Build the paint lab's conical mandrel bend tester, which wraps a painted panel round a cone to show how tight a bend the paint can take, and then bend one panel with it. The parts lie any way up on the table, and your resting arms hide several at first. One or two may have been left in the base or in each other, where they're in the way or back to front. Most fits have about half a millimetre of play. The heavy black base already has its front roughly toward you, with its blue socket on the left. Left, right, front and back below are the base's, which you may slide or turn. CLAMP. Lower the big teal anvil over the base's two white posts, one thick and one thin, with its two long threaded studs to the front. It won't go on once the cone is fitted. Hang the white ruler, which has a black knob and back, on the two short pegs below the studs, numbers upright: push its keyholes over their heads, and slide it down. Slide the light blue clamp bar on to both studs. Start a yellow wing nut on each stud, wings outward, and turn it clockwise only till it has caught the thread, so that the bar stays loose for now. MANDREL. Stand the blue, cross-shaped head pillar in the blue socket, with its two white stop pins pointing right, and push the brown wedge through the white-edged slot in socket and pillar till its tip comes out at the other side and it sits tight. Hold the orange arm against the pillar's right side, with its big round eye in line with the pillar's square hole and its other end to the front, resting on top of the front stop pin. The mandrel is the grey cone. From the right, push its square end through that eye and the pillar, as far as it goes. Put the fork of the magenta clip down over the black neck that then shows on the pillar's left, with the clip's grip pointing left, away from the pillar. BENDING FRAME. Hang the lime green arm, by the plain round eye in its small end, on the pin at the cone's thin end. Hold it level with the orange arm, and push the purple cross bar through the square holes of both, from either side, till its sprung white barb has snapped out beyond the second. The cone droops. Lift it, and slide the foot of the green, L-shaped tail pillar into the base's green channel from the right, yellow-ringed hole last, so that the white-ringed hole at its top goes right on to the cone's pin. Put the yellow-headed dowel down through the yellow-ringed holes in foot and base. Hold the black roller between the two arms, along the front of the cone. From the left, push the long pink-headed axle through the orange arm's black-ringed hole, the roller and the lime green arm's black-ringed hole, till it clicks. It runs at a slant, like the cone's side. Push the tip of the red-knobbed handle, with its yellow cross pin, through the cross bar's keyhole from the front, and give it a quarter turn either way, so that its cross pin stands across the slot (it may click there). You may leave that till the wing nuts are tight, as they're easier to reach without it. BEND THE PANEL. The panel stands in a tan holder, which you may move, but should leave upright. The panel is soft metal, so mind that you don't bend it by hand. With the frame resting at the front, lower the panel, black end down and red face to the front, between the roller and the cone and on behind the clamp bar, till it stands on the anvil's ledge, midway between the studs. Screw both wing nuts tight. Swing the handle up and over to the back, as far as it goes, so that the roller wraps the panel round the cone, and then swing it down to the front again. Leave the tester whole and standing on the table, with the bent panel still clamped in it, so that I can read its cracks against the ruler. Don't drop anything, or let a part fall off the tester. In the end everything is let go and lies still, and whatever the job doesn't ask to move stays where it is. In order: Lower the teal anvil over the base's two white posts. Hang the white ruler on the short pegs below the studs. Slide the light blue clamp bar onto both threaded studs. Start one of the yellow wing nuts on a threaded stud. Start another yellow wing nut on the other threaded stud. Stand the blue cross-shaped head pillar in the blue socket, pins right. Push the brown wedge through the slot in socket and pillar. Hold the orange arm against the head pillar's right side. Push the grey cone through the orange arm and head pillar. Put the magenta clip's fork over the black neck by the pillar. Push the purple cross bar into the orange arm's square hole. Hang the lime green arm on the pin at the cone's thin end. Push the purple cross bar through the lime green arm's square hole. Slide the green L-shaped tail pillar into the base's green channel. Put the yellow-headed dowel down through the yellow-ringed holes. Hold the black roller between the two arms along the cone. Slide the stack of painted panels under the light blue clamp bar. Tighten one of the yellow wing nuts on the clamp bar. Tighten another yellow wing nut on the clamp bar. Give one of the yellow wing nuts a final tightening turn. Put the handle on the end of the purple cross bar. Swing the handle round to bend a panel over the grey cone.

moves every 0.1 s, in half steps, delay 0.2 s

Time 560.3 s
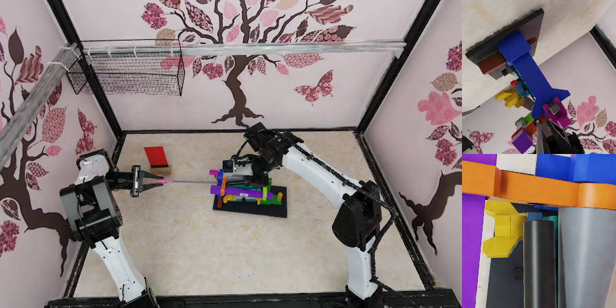C551 R512684373464592516503484599015 L438688376589540523503447585016

R486494501 L487518502499500509490
R487494502 L488522500498502511490
R482490503503504511490 L489522498502502513490
R477484507503504518490 L490524496503504514490
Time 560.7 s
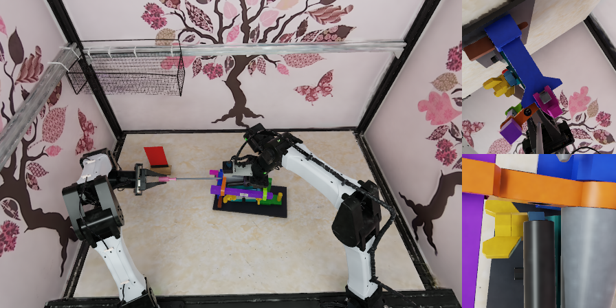C551 R512685373464592516503484599015 L440686376590536522500448585016

R479488504504504521490 L486522496503502514490
R488490497502504520490 L482518498505502515490
R492486498505504519490 L477516500505502515490
R493470500508504521490 L477516500505502515490
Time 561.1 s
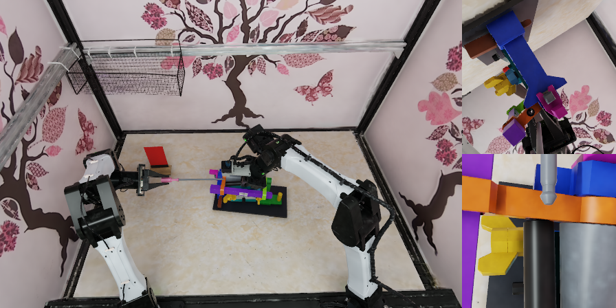C551 R510687373460591515504486599015 L442687376591536521500449586016

R498462503510504518490 L477518500505502515490
R505464503508504514490 L477518500505502515490
R509470501507504511490 L479518499505502515490
R508474498505504508490 L482516498503502514490
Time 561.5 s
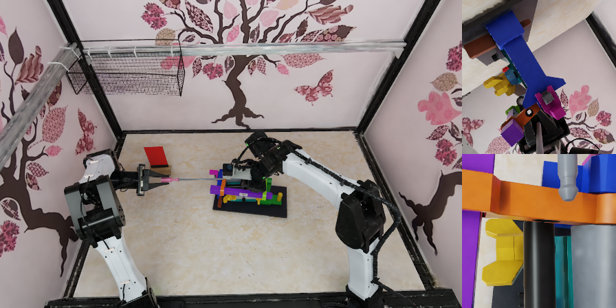C551 R510690373456588515506486599015 L442687376591536521500449586016

R505472499506504506490 L485514498502502513490
R503466499506502506490 L488508497502502508490
R503468499506502506490 L492506498502502508490
R503468499506502506490 L494506499500502507490
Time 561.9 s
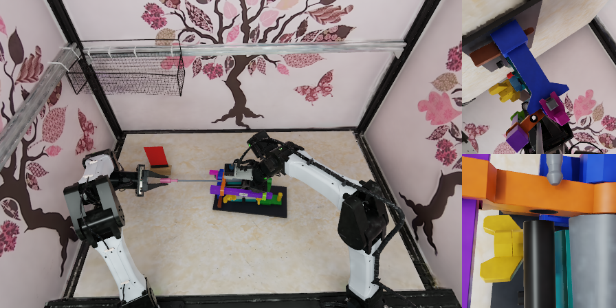C551 R511690373455588515507486599015 L441688376590538521502448585016

R503468499506502506490 L498506499501502505490
R503470499506502506490
R503482499 L503494502
R500496500 L503492502
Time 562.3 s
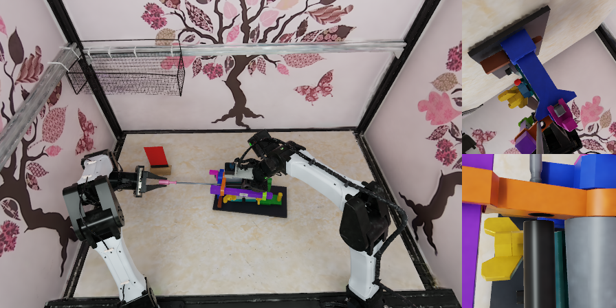C551 R511688373454587517507485599015 L440690375588542520505448585016

R500506500 L503492502
R500508500 L503492502
R500508500 L503492502
R500508500 L503492502
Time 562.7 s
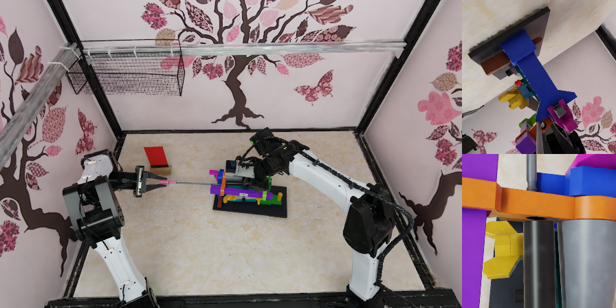C551 R511685373452586519508483598015 L440689375588543521506447585016

R500506500 L503494502
R500506500 L503494502
R500506500 L502496501
R500506500 L502496501
R500506500
R500504500
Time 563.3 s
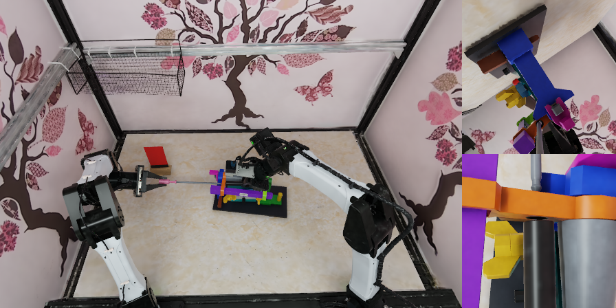C551 R511685373452586519508483598015 L440689376589541521505447584016

R500506500
R500504500
R500504500
R500506500
R500504500 L500502500497498501490
R498506499 L503502499
R498508499 L506502501
R498508499 L509504501
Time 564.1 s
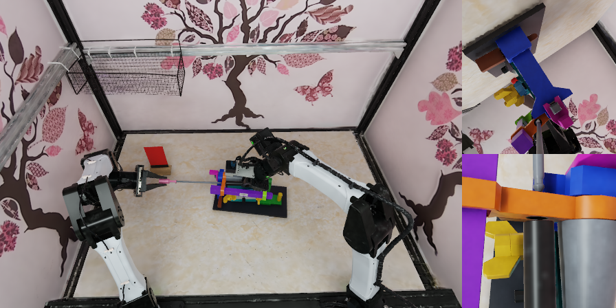C551 R511685373452586519508483598015 L440689376589541521504447585016

R498506499 L509506501
R498504499 L512510496
L516512493498502499490
L513512494
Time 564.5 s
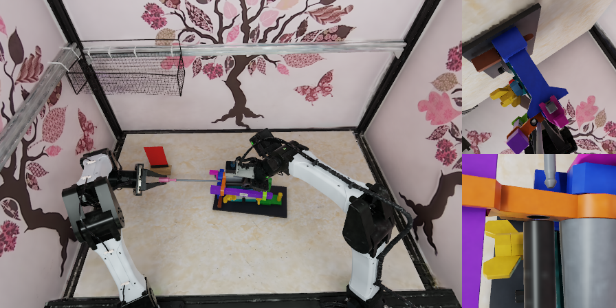C551 R511686373452586518508484598015 L440687376588542523503447585016

L509510496
L508512495
L509510496
L508510495
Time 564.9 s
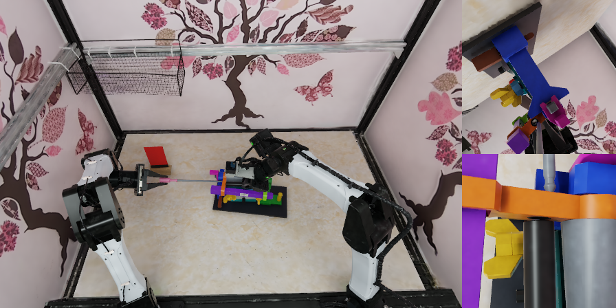C551 R511686373452586518508484598015 L441687376588541523503447585016

L508512495
L508510495
L507508497
L507506497
L505504496
L505504496
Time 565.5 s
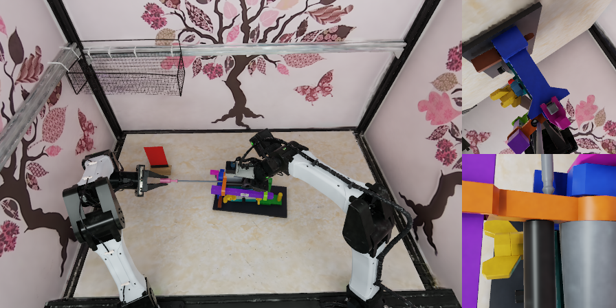C551 R511686373452586518509484598015 L441688376588541523503447584016

L505504496
L504502498
L504502498
L504502498
L504502498
L504502498
L504502498
L504502498
L504502498
L504502498
L493502500499500502490
L485502505502500501490
L480502506
L477502507
L477506503
L474508500497496501490
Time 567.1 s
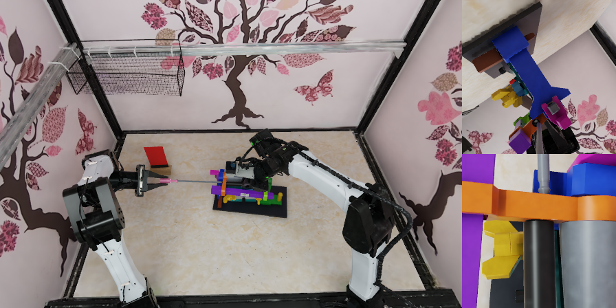C551 R511686373452586519509484598015 L441688376588541522504446584016

L475508499
L475508499496496500490
L478506501496496500490
L483506501496496500490
L486506501496496500490
L487506499
L487506499496496500490
L487506499497496498490
L487506499
L487506499
L487506499
L488506500
L489506498
L494506499
L494506499
L495504501
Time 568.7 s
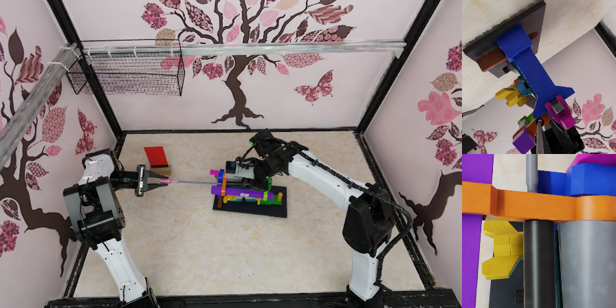C551 R511686373452586519509484598015 L441688375588542521506446584016

L496504502
L498502503
L498500503
L498500503
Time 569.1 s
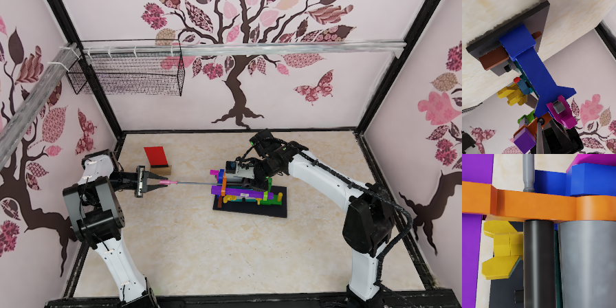C551 R511686373452586519509484598015 L441689375589542520505448585016

L498500503
L498500503
L498500503
L498500503
L498500503
hold
L497500505
L499500506499498502490
L501500505
L503500507
